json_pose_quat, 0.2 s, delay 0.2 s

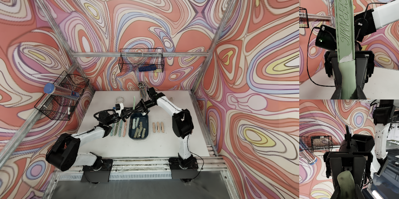R 301 39 262, -38 91 -16, -92 -39 -5, 18. L 297 48 283, 39 -91 15, -92 -40 -4, 18. Camera -120 -68 896, 64 0 -77, -1 -100 -1
{"right": {"position": [0.301, 0.039, 0.262], "rotation": [0.372, -0.644, 0.408, 0.530], "gripper": 0.018}, "left": {"position": [0.297, 0.048, 0.283], "rotation": [0.405, 0.538, -0.371, 0.639], "gripper": 0.018}}

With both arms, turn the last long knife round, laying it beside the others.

{"right": {"position": [0.301, 0.040, 0.261], "rotation": [0.373, -0.646, 0.406, 0.528], "gripper": 0.000}, "left": {"position": [0.299, 0.047, 0.286], "rotation": [0.402, 0.535, -0.375, 0.642], "gripper": 0.000}}
